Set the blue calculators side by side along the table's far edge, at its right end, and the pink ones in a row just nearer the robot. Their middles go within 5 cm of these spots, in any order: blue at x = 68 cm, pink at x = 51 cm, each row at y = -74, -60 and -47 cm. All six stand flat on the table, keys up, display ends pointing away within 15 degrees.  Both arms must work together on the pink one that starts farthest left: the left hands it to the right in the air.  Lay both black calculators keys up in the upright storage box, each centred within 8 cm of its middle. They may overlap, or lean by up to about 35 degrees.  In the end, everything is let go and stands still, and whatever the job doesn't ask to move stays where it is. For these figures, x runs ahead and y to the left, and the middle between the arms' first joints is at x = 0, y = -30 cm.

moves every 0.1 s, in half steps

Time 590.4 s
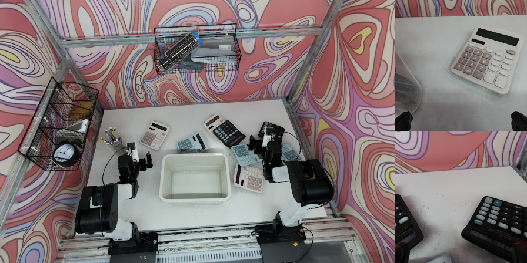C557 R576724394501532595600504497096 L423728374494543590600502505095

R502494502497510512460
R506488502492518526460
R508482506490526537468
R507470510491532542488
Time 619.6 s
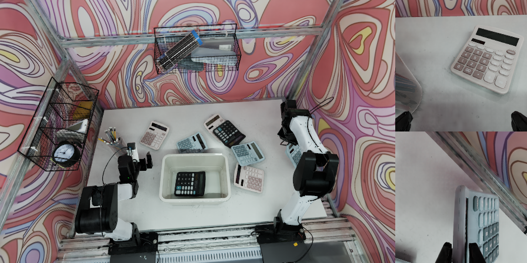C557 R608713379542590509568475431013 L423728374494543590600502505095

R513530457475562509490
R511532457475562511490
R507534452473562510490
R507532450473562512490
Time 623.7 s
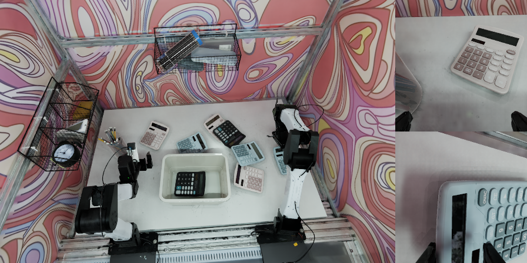C557 R606739383528593475521469407040 L423728374494543590600502505095

hold
hold
hold
hold
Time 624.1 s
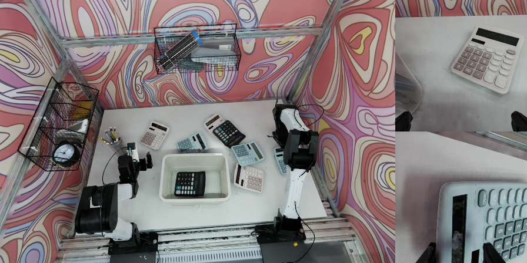C557 R606739383529592475520468407040 L423728374494543590600502505095

hold
hold
R491480515
R480460531
R484448533508490504500
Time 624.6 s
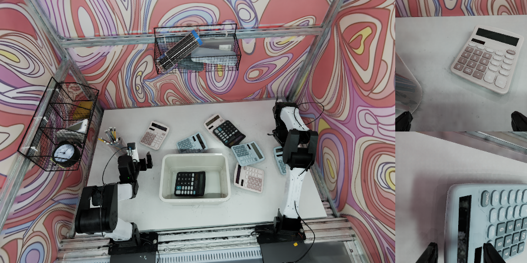C557 R606737386530592476521469407040 L423728374494543590600502505095

R483442523516480507500
R492452496517468511500
R501446490527460516500
R508442495539454518500
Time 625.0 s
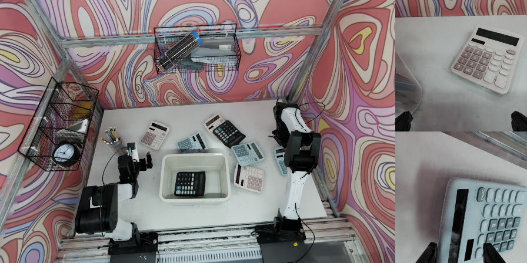C557 R605734382529593478532469411040 L423728374494543590600502505095

R514448501545450519500
R520462499545448519515
R518470501545446517515
R514476501547444515508
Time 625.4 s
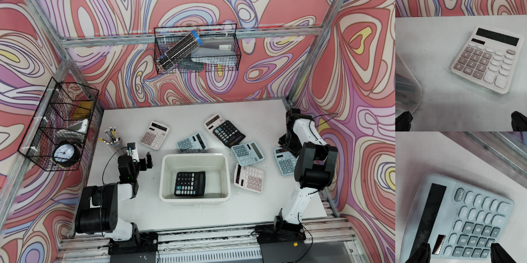C557 R609731372523597497555484418054 L423728374494543590600502505095

R512476501549442513500
R510478499549440511500
R510478501552440507500
R508480500552440505500
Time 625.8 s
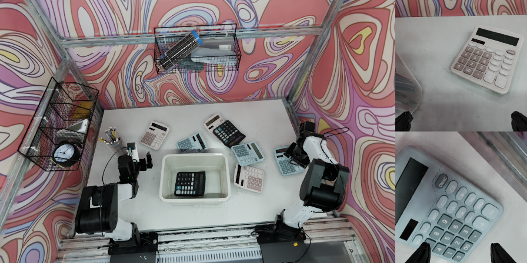C557 R612732362516598514573498432054 L423728374494543590600502505095

R506482500552438501500
R504482502554438497500
R500484502556438495500
R498484502557438491500
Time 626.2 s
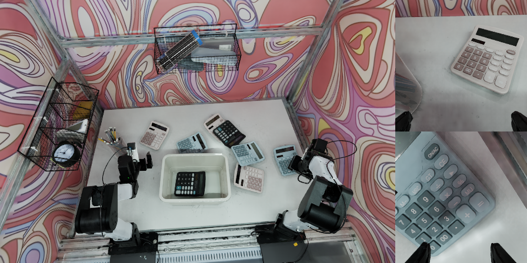C557 R613736353508595530587508451054 L423728374494543590600502505095

R496482504559438488500
R494482506561438484500
R490482507561440482500
R488482507563440478500
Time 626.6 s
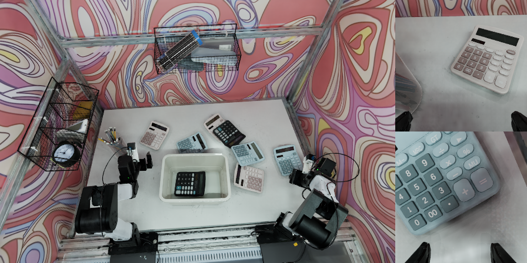C557 R612741344502589546595512472054 L423728374494543590600502505095

R485482509566442474500
R481482511564446472500
R483478517562452470500
R487472523558456471500
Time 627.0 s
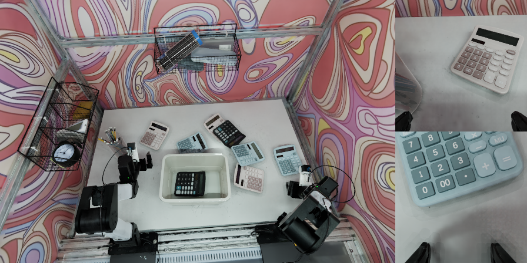C557 R609746339498578562599509491054 L423728374494543590600502505095

R492464530548466477500
R494472530535474482500
R496480532529482488500
R500486530525486491500
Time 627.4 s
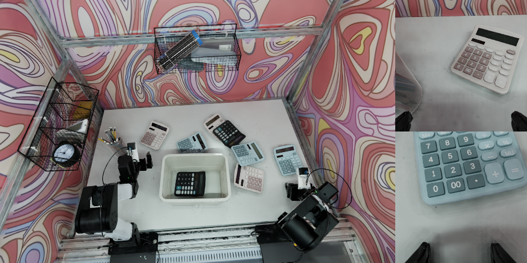C557 R608746340497572569600503501055 L423728374494543590600502505095

R500484526520488493500
R497490520516492495500
R493496514514492497500
R493500512514494499500
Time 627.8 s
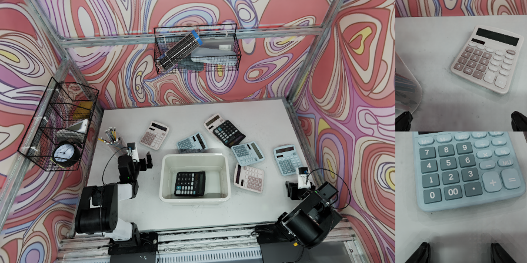C557 R609746342498570572600500503055 L423728374494543590600502505095

R491504509510494501500
R490504505508496500500
R490504501
R492504498
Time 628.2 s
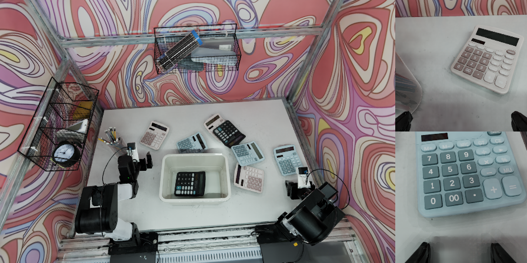C557 R609746343497566575600499504055 L423728374494543590600502505095

R492504498
R490504497
R490504497
R490504495
R492504496
R490504495
R490504497
R492498498
R494490500502498500500
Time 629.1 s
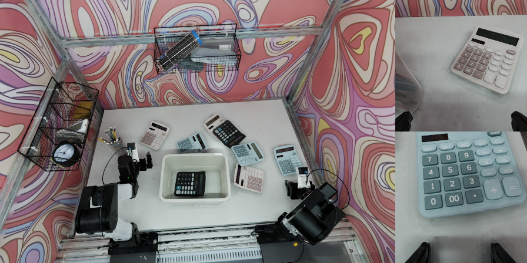C557 R609746343497566575600500505055 L423728374494543590600502505095

R504488506504498498500
R513486517508496496500
R519486523510496497500
R522486527510496497500
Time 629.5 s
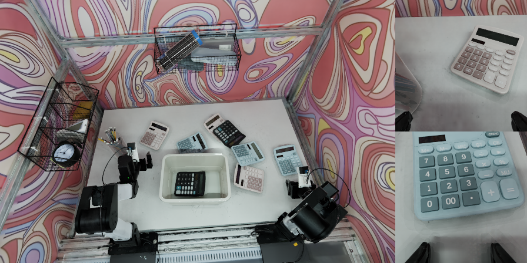C557 R610746345496566575600500505055 L423728374494543590600502505095

R526484530512496495500
R530482532514496495500
R524480540516496493500
R517478547517496491500
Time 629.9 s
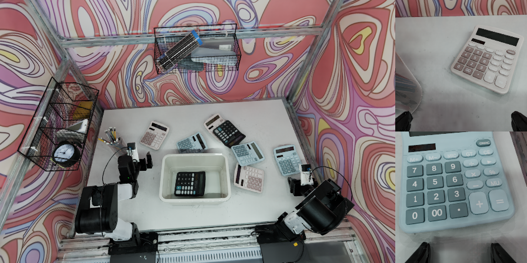C557 R613746348495564577600500506055 L423728374494543590600502505095

R509476551516498493500
R507476557516500493500
R507476557516502495500
R507476557516504495500
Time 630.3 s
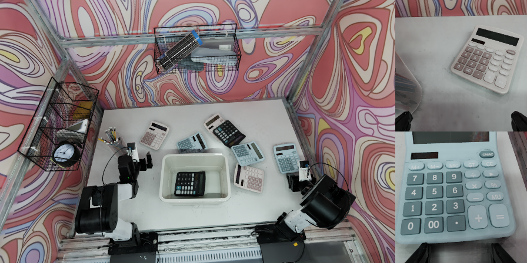C557 R613746354495561579600499507055 L423728374494543590600502505095

R507474557516504495500
R506476559516504495500
R508476559516504497500
R506476560516506497500
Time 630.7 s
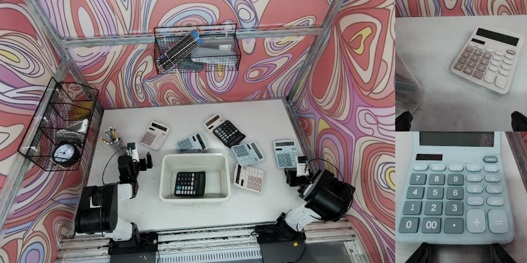C557 R612746361496558581600499506055 L423728374494543590600502505095

R504476558516506499500
R503478556514504499500
R503480556512504501500
R501482554512504501500
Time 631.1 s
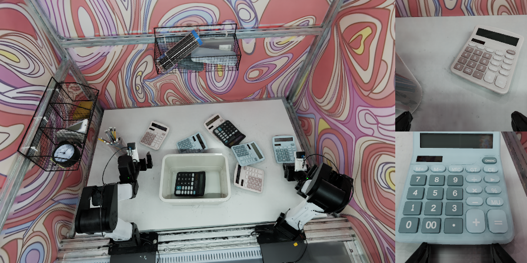C557 R611746367497557582600500504055 L423728374494543590600502505095

R499484554510504501500
R499486552506504500500
R499486556506502500500
R498488558
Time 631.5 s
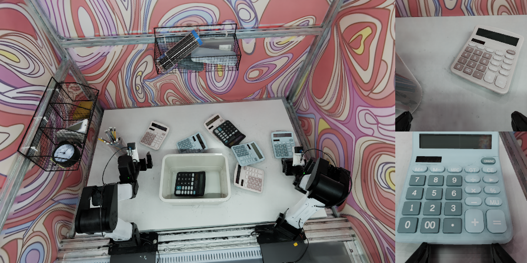C557 R611746374498556583600500503055 L423728374494543590600502505095

R498490564506502502500
R496492568
R495494574
R495496576
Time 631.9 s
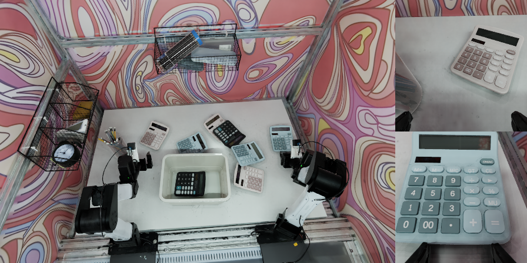C557 R611746385499555583600499502055 L423728374494543590600502505095

R495496578
R493498576
R491498576
R491500576
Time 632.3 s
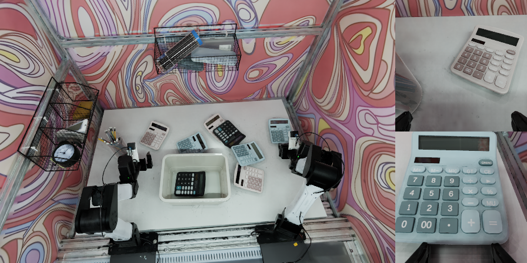C557 R612746397499554584600499502055 L423728374494543590600502505095

R489500575
R489500573
R487502573500496504500
R485504573500496504500
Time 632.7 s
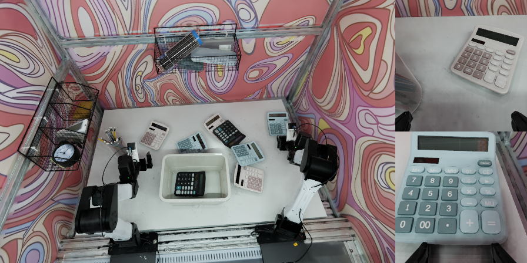C557 R612746409500554584600498501055 L423728374494543590600502505095

R485504573500494504500
R483504573498494506500
R482504573498494506500
R482504571498494506500
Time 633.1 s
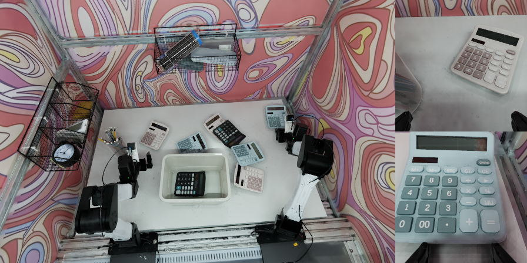C557 R613746421499555584600498502055 L423728374494543590600502505095

R481506547500496506500
R481506543500496506500
R481504541500496506500
R481504547500494504500
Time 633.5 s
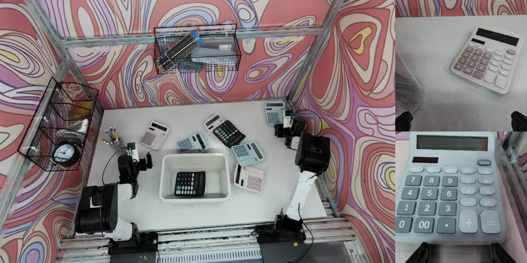C557 R613746428499555584600498502055 L423728374494543590600502505095

R480504535500494504500
R478506529500494504500
R480506525500494504500
R480504527502494504500
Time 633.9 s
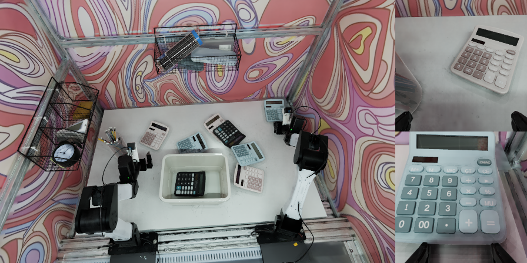C557 R613746431499555583600498502055 L423728374494543590600502505095

R480504525502494504500
R478506525502494504500
R478506527502492504500
R479506523502492504500
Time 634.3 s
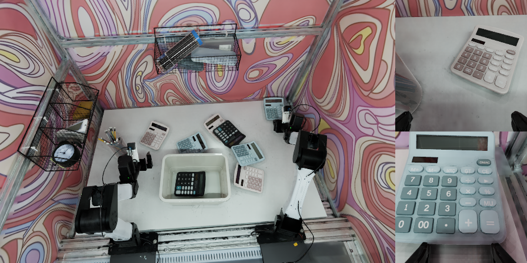C557 R613746435499555584600499502055 L423728374494543590600502505095

R479506517500494504500
R477506511500494504500
R477506509500494504500
R477506509502492504500
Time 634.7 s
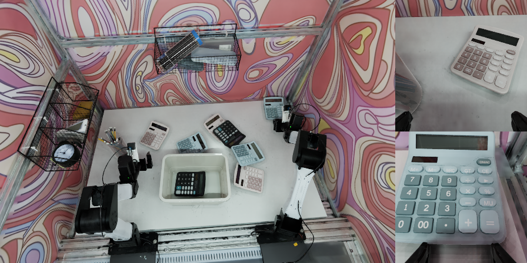C557 R613746435499555583600499502055 L423728374494543590600502505095

R479506509502492504500
R480504507502494504500
R484504503500494502500
R486506501
